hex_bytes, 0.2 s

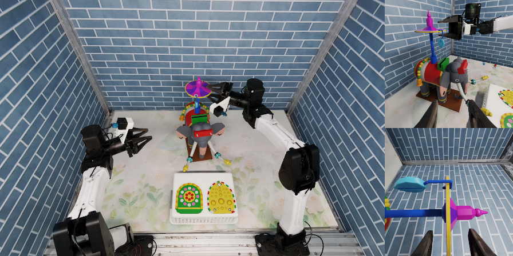R 80 519 638, -91 0 41, 0 -100 -1, 43. L -168 581 448, 87 6 50, 50 0 -87, 39. Camera 882, 1 77 64, 100 -1 0

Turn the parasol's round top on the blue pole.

80080080080080080086B80080080080080080092E
